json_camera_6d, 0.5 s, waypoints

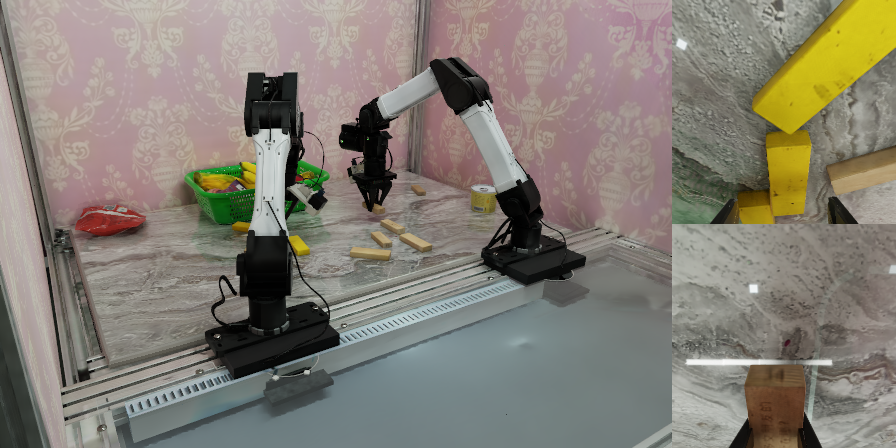R 101 -48 1389, 1 93 36, 86 -19 47, 24. L -139 -12 1261, -16 92 35, -42 26 -87, 48. Camera 492, -1 -93 -36
{"right": {"position": [0.101, -0.048, 1.389], "rotation": [-0.502, -0.306, 0.809, 0.865, -0.186, 0.467], "gripper": 0.024}, "left": {"position": [-0.139, -0.012, 1.261], "rotation": [0.895, 0.284, -0.344, -0.417, 0.263, -0.870], "gripper": 0.048}}

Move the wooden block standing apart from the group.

{"right": {"position": [0.106, -0.021, 1.396], "rotation": [-0.495, -0.296, 0.817, 0.869, -0.187, 0.458], "gripper": 0.012}, "left": {"position": [-0.146, 0.025, 1.272], "rotation": [0.895, 0.283, -0.345, -0.417, 0.260, -0.871], "gripper": 0.048}}
